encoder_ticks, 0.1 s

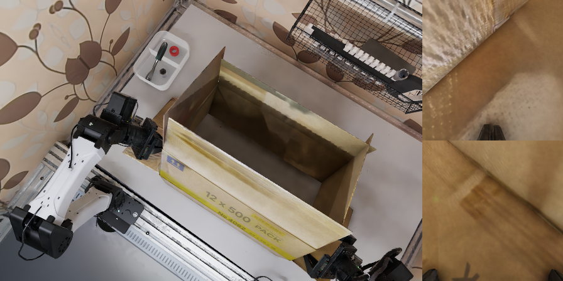R joints -20 72 59 -74 -47 63, 232 -256 195, 29 68 -68, -92 0 -39, 91. L joints 10 65 53 -61 47 -77, 231 219 194, 31 -69 -65, 90 -1 44, 0. Camera 157 21 1065, 17 12 -98, 54 -84 -1
1823,2863,2720,1209,1512,2766,91,2161,2786,2647,1350,2583,1172,0

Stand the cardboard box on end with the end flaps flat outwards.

1862,2903,2720,1268,1482,2807,91,2136,2828,2649,1404,2604,1149,0
